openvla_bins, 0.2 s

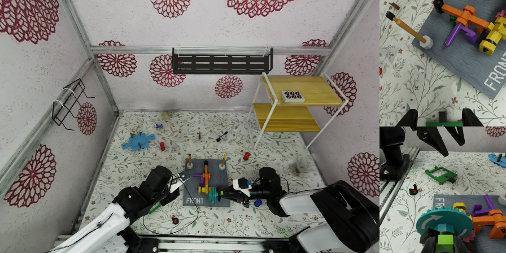R 144 275 725, -97 13 20, 3 -77 63, 21. L -67 231 714, 35 6 93, 51 82 -25, 43. Camera 833, -1 -65 -76

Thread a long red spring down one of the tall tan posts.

127 128 127 128 128 128 55 128 128 128 128 128 128 118
